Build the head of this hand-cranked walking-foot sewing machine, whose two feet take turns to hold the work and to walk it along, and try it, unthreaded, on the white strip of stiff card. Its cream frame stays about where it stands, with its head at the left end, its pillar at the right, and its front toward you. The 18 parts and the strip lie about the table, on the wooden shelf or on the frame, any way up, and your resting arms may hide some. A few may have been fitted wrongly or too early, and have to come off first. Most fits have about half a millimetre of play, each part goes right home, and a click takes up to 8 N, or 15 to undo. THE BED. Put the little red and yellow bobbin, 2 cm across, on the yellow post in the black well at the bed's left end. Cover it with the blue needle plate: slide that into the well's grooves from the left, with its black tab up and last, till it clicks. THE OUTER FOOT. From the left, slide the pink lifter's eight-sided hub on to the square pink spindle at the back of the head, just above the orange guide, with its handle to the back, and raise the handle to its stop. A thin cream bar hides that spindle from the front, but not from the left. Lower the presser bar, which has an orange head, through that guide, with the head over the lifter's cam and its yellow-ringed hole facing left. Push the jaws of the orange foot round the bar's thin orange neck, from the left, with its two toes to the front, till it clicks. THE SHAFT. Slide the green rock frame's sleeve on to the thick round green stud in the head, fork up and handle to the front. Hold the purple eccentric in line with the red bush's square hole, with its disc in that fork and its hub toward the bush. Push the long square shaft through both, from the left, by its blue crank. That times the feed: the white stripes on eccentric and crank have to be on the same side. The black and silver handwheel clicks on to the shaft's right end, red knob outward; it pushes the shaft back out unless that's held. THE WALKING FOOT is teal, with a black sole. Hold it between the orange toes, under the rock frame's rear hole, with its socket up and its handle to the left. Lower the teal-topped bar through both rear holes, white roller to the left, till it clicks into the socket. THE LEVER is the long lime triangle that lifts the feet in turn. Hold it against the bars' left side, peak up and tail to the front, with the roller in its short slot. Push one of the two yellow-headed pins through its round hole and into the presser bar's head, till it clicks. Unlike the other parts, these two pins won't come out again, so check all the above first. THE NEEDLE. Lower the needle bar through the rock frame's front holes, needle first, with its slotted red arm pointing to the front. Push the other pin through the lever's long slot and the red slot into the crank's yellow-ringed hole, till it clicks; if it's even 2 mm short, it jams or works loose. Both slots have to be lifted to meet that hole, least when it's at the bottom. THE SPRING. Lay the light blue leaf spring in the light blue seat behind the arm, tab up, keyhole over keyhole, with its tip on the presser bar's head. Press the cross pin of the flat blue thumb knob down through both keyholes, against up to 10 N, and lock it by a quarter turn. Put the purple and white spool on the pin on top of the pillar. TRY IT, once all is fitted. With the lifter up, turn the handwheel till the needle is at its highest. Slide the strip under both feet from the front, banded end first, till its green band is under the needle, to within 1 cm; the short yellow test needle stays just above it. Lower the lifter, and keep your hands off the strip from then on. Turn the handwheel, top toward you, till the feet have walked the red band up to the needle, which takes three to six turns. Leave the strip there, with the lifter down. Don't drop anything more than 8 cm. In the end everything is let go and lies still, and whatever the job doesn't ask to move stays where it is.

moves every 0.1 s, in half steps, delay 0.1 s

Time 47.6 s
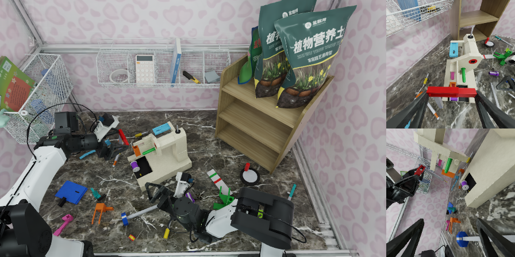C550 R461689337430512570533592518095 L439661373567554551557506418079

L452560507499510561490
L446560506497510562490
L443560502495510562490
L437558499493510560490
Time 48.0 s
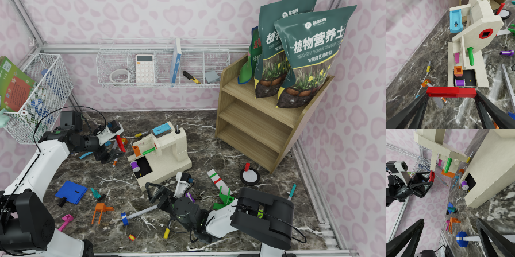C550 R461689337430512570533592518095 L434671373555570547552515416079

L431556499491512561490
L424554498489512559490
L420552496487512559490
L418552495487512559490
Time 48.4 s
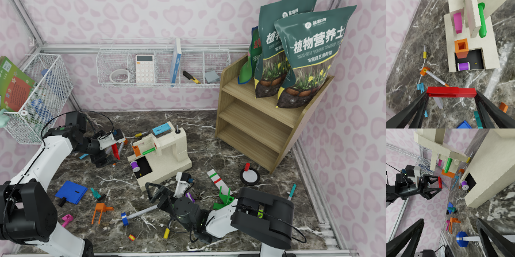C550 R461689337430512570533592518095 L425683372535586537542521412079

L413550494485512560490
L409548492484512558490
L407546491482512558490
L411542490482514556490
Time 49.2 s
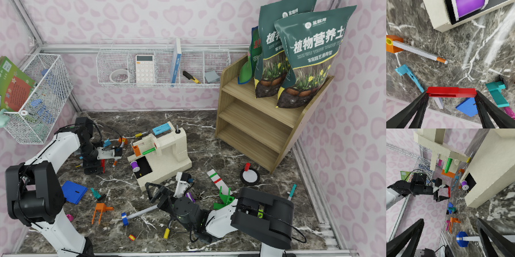C550 R461689337430512570533592518095 L406703369497599517522517404079

L449512497485518537490
L457506500486516533490
L464502503487516529490
L468500502489514527490
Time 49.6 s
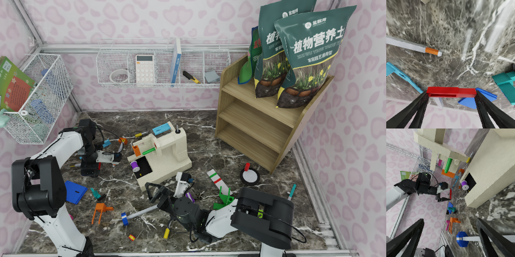C550 R461689337430512570533592518095 L400708368485598510514512402079

L468500502490514524490
L472506501490514522490
L474510505492512522490
L479514508493510520490
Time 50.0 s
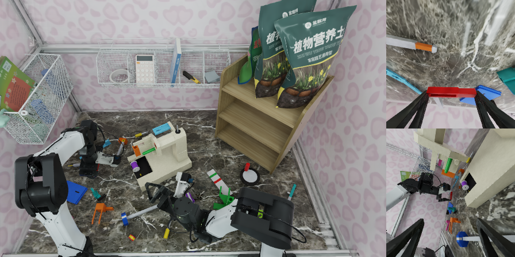C550 R461689337430512570533592518095 L397710367479598507509509401079

L483516509497508515490
L489514506498508513490
L492514501496508511490
L493516493494506511490
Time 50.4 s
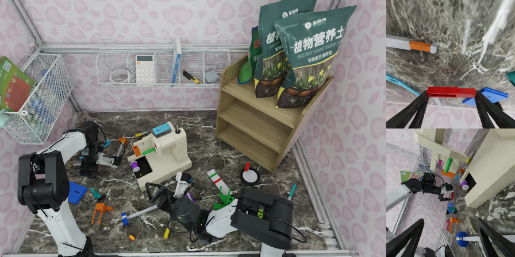C550 R461689337430512570533592518095 L396713369477597507507509401079

L492518491492506512490
L494518489492506510490
L494512491494506509490
L493506493494506509490
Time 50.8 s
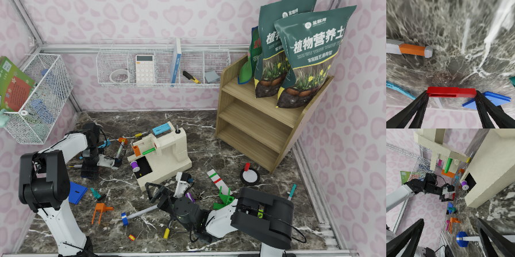C550 R461689337430512570533592518095 L396716368477597506507508401079

L493502493494506509490
L493500495494506509490
L493500495496506509490
L493500495496506509490
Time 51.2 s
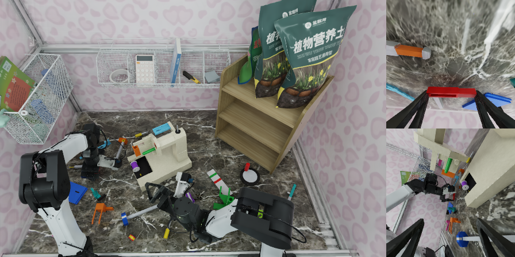C550 R461689337430512570533592518095 L396716368477597506506508400079

L495500495496504509490
L497500496495504507490
L497500496
L497498496
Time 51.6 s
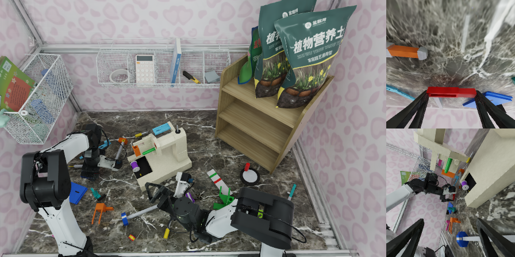C550 R461689337430512570533592518095 L395717368473596505504506400079

L497496496
hold
hold
hold
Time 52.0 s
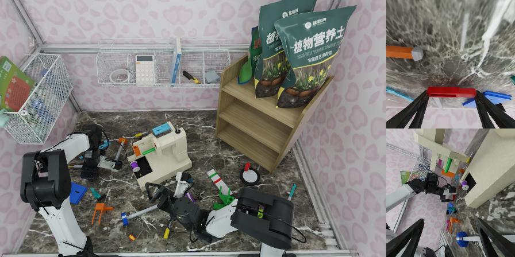C550 R461689337430512570533592518095 L395717367472596504503505400079

L500496502
L501496504
L501496504
L499498504
L501496504
L501496504
L501498504
hold
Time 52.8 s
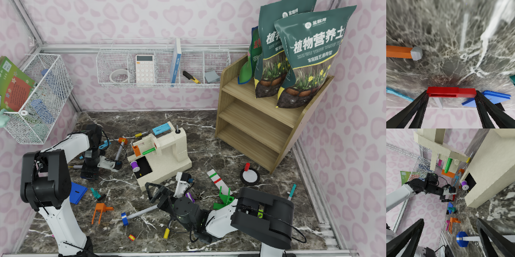C550 R461689337430512570533592518095 L395717367472596504503505400079

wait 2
L501504504504498499490
L499510508
L499512508
L499518504
L500524500
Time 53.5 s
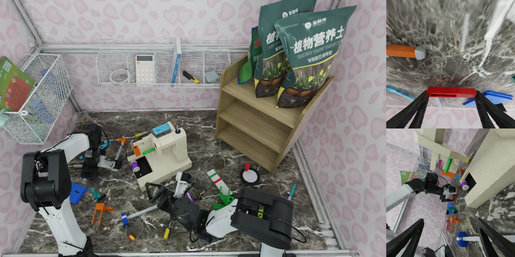C550 R461689337430512570533592518095 L395716368472596505503506400079

L501526496
L501526492
L500524490
L501522492
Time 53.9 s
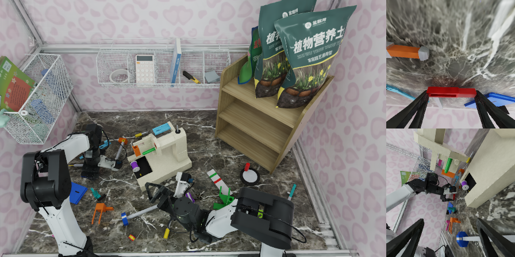C550 R461689337430512570533592518095 L395717369472596507503508400079

L502522489
L502522489
L501518492
L500500500500500500490
